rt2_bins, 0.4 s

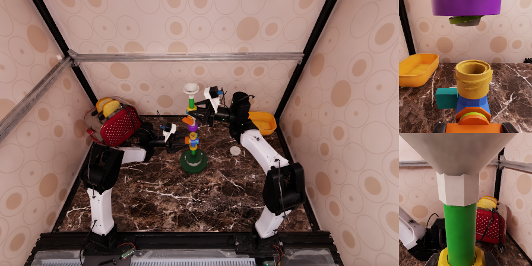R 404 -36 385, 21 98 3, 98 -21 -1, 35. L 398 3 188, 2 -100 -1, -100 -2 0, 46. Camera -131 -52 878, 64 -1 -77, -1 -100 1

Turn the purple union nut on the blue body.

0 127 128 129 128 128 128 183 128 128 128 128 128 128 157
